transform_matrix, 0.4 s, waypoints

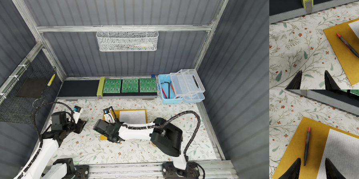R 261 86 100, 71 17 -69, 32 -94 9, 41. L 266 274 113, 66 -25 -71, -35 -94 0, 37. Camera -118 -56 891, 63 -1 -78, -3 -100 -1
right matrix: 0.631 0.321 0.707 0.261 0.286 -0.943 0.172 0.086 0.721 0.094 -0.686 0.100; gripper: 0.041
left matrix: 0.664 -0.351 0.660 0.266 -0.251 -0.937 -0.245 0.274 0.704 -0.003 -0.710 0.113; gripper: 0.037

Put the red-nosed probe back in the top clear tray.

right matrix: 0.678 0.274 0.683 0.288 0.179 -0.962 0.208 0.119 0.713 -0.019 -0.701 0.055; gripper: 0.042
left matrix: 0.663 -0.353 0.660 0.266 -0.251 -0.936 -0.248 0.274 0.705 -0.002 -0.709 0.113; gripper: 0.038
